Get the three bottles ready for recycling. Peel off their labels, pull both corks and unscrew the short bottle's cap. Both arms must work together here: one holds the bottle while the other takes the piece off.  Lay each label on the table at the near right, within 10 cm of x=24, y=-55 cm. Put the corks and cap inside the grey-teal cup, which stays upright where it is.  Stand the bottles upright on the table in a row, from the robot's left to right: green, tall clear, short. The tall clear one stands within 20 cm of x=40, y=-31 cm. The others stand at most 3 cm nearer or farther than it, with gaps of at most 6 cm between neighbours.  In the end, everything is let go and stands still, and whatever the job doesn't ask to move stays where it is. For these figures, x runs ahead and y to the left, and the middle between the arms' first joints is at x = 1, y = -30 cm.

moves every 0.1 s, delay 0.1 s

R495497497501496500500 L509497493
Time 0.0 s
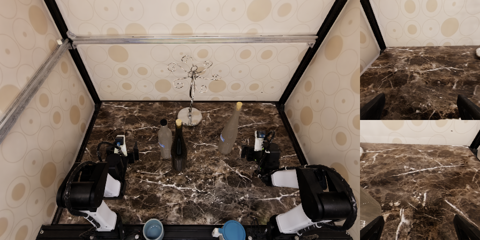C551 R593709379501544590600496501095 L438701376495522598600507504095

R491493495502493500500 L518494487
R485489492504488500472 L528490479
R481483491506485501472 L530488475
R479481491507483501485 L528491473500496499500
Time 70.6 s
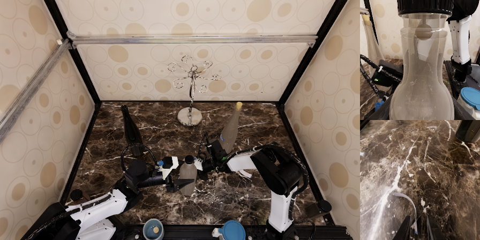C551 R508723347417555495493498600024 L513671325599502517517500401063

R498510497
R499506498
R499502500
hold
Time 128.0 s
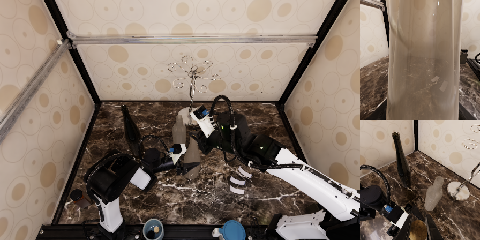C551 R513644352434546560566498575020 L521687350597500525525502403065

R505435499515500517490 L493559488477500514490
R505434499515500517490 L493559488476500514490
R504435499515500517490 L493559488476500514490
R504435499515500517490 L492559488476500514490
R505434499515500517490 L493559488476500514490
R504435499515500517490 L493559488476500514490
R504436499514500517490 L493559488476500514490
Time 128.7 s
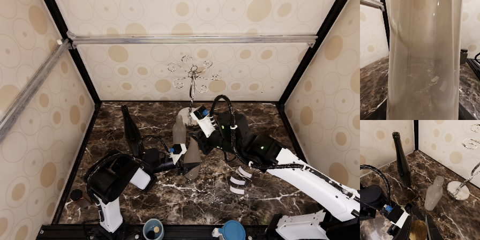C551 R513644351434546560566498575020 L521687350597500525525502403065

R503438501514501517490 L492559489476500514490
R501440503514501516490 L491559490476499514490
R497500505 L492559489477500514490
R478578518486500482490 L492559489477500514490
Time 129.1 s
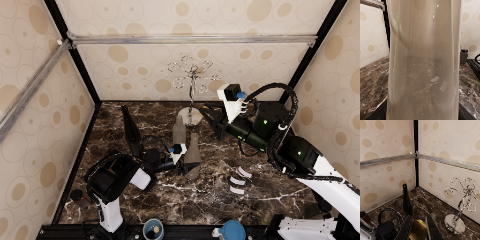C551 R522602345426501567567499574020 L521688350597500526526501403065

R466610526479500473490 L492559489477500514490
R473602521480500474490 L492559489477500514490
R487572510485500481490 L492559489477500514490
R501533500492500490490 L492559489477500514490
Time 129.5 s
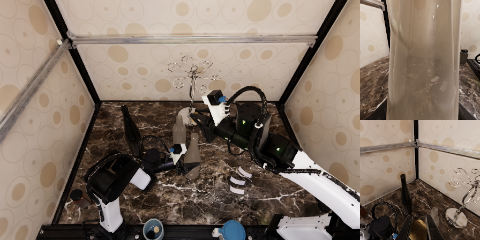C551 R513621352427519566567498574020 L521688350597500526526501403065

R504513497496500495490 L492559489477500514490
R503508498497500497490 L492559489477500514490
R502505498 L492559489477500514490
R502501499 L492559489477500514490
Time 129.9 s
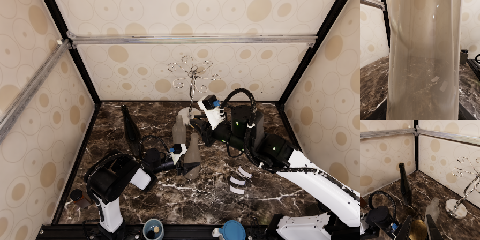C551 R514627351429527565567497575020 L521688350597500526526501403065

R501499499 L492559489477500514490
R501498499 L492559489477500514490
R500497499 L492559489477500514490
L492559489477500514490
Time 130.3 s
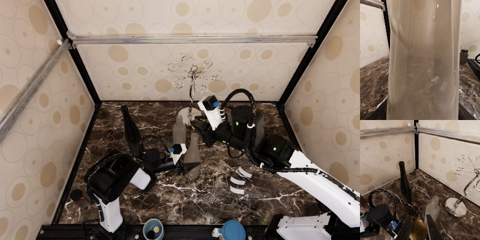C551 R514627351429527565567497575020 L521688350597500526526501403065

L492559489477500514490
L492559489477500514490
R505500494 L494544492482500511490
R511501487500499499490 L496529495487500508490
R512502487 L497527496487500507490
R507510482497495496490 L499513499492500504490
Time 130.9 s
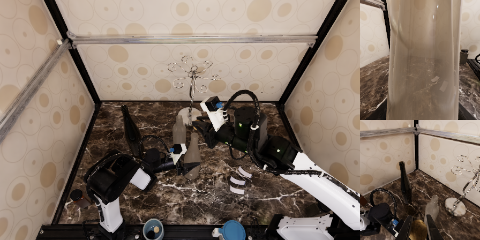C551 R516626349429526565567498575020 L521688350597501526526501403065

R500521477494491492490 L501500501497501501490
R496526480494490491490 L501498501
R488532475492485488490 L501491501
R483535472491481486490 L501484500
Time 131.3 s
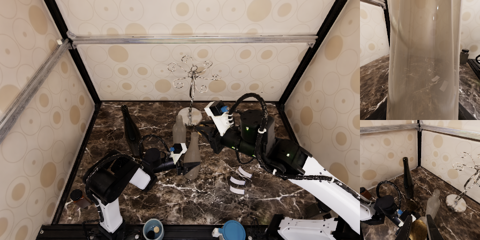C551 R518628345427531561563497577020 L521688350596502527527500404065

R478539467490478484490 L500469500
R474541465490476482490 L501456500
R480529473492482487490 L501457501502501497490
R481527472493482487490 L499448503507498495490
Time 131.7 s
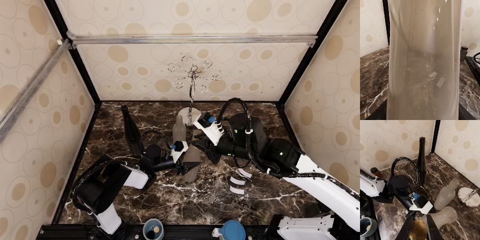C551 R513638337423546544548497587020 L520688349596511526527493404065

R482528471494481487490 L497439506511495492490
R483523475495483489490 L497437507513495491490
R482528473495483488490 L491436509516490489490
R481530470495482486490 L486435511519485488490
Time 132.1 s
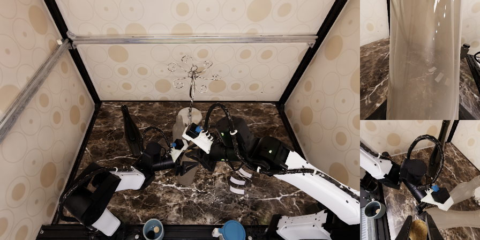C551 R508645331424557530535497594020 L518688349594520528531486406065

R483525472496484489490 L486434510520485487490
R482528471496483488490 L483433512521483487490
R483531470496483487490 L481432515521481486490
R483529472497483488490 L483432515522482486490
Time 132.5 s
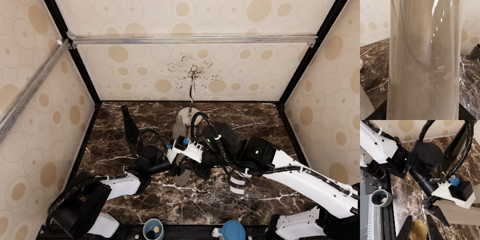C551 R503653324427567518521497598020 L512688351587523542546489412065

R482531470497483487490 L483431516522481486490
R482532469498483487490 L483431517522481486490
R481530469498484487490 L483430516522481486490
R482533468498484487490 L482430517522481485490
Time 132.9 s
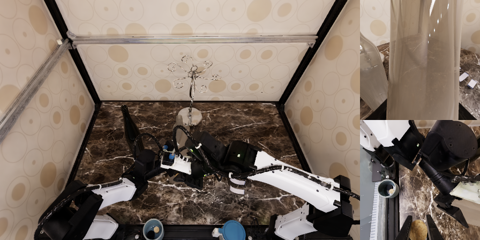C551 R496662316434575506506497600020 L506688353578525558561493421065

R489524478499489490490 L488430515522486485490
R489525477499489490490 L487429516522485485490
R486527475500488490490 L485429517522484485490
R488522480500490491490 L489429513522488484490
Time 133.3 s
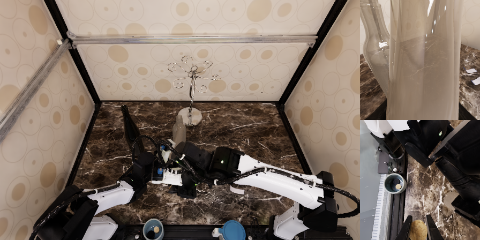C551 R492669308441581498494498600020 L501688356568526569572497431065

R487528478500490490490 L488429515522487484490
R487530477501490489490 L487429516522485484490
R489523481501491492490 L490429514522488484490
R488528478501490491490 L487429515523486484490
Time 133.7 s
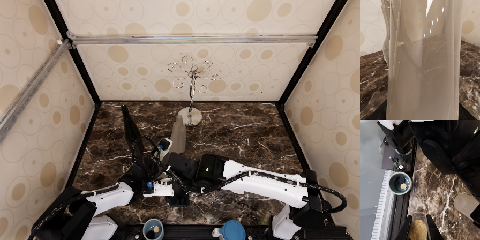C551 R487676302448585493484498599020 L497688359558526577580500440065

R494520486500494493490 L491429512522490484490
R495516488500495494490 L494429511522492484490
R492521483500493493490 L491429513522490484490
R486528476501491491490 L487429517523487484490
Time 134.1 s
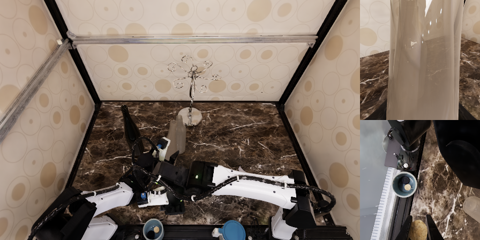C551 R484681298452587491479499598020 L493688361551526582585502447065

R488527478501492491490 L490429515523488484490
R489532476501492490490 L488429517523487484490
R496522486501495492490 L493429515523490484490
R496516489500495494490 L495429513523492484490
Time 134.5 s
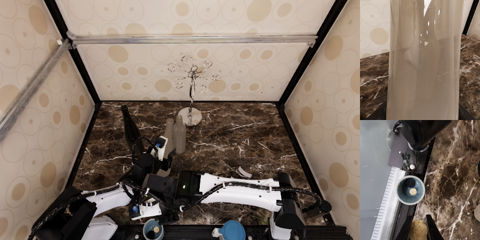C551 R480687292458590489472499596020 L489688363541526587590505456065

R494520486500494494490 L489429520523486484490
R496518487500495494490 L491429519523488484490
R498517488500496494490 L494429517523491484490
R496520485501495493490 L488430522523486485490
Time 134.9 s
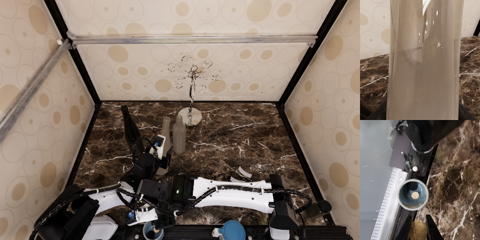C551 R477690289461591488469499595020 L486688365533524591593507464065

R496516488500496494490 L491430520523488485490
R497516490500496495490 L494430517523490485490
R502514493500497495490 L488430522523486485490
R503511495500498495490 L490431521523488485490
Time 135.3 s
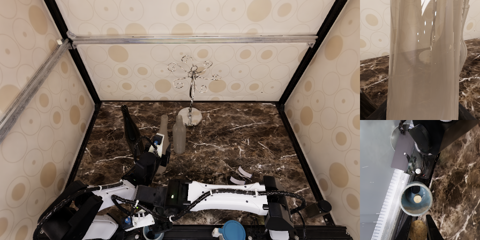C551 R476692287462592488467498594020 L483688368525524594596508472065

R503510495499498495490 L493430519523490485490
R503510495499498495490 L485431524523486486490
R503509495499498496490 L487431522523487485490
R503506496499498497490 L490431519523489485490
